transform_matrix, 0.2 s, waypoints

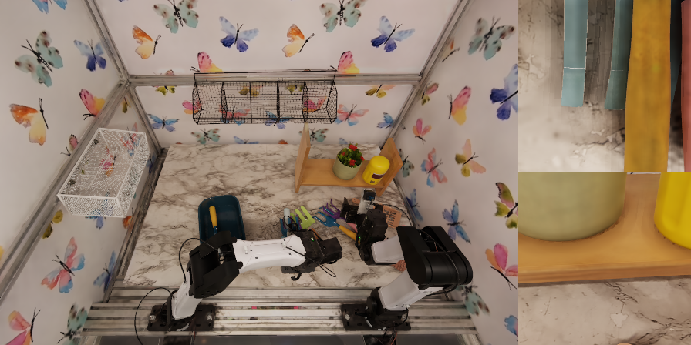R 371 -322 96, 95 -13 -28, -13 -99 3, 93. L 148 -55 73, 23 6 -97, 6 -100 -5, 41. Camera -108 55 894, 62 0 -79, 0 -100 -1
right matrix: 0.279 -0.128 0.952 0.371 -0.009 -0.991 -0.130 -0.322 0.960 0.027 -0.278 0.096; gripper: 0.093
left matrix: 0.970 0.061 0.235 0.148 0.048 -0.997 0.063 -0.055 0.238 -0.050 -0.970 0.073; gripper: 0.041

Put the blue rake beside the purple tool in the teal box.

left matrix: 0.966 0.079 0.245 0.157 0.077 -0.997 0.017 -0.065 0.245 0.003 -0.969 0.045
